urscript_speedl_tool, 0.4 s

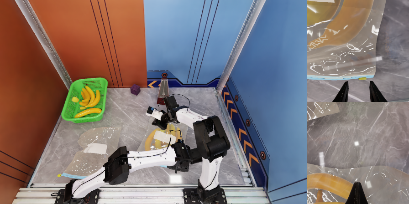R 0 796 506, -66 74 15, 26 3 97, 0. L 119 837 275, 3 98 21, 98 1 -20, 33. Camera 880, 0 76 65, 100 0 0

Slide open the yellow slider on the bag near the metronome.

speedl(in_tool([-0.020, 0.001, 0.021, -0.01, 0.00, 0.00]), a=5) # right
rq_move(255) # right
speedl(in_tool([0.001, 0.001, -0.001, -0.01, 0.00, 0.00]), a=5) # left
rq_move(166) # left
